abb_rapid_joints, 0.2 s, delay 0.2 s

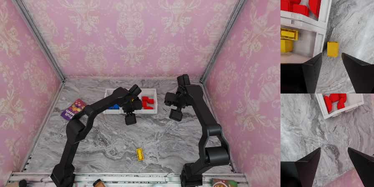R joints 6 90 81 -62 -3 -65, 348 -265 181, 32 8 -94, 90 -34 28, 60. L joints -40 128 110 -62 -1 38, 362 -2 77, 14 -11 -98, -97 -21 -12, 42. Camera -121 -64 880, 63 0 -78, 1 -100 0
T_ROB_R: MoveAbsJ [5.7,89.9,81.1,-61.7,-2.9,-65.2], vmax, fine, tool0;
T_ROB_R: g_MoveTo 59.5;
T_ROB_L: MoveAbsJ [-40.4,127.6,110.1,-61.9,-0.7,37.7], vmax, fine, tool0;
T_ROB_L: g_MoveTo 41.6;

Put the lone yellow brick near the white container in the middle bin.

T_ROB_L: MoveAbsJ [-40.0,128.9,102.1,-52.9,-0.4,38.1], vmax, fine, tool0;
T_ROB_L: g_MoveTo 40.0;
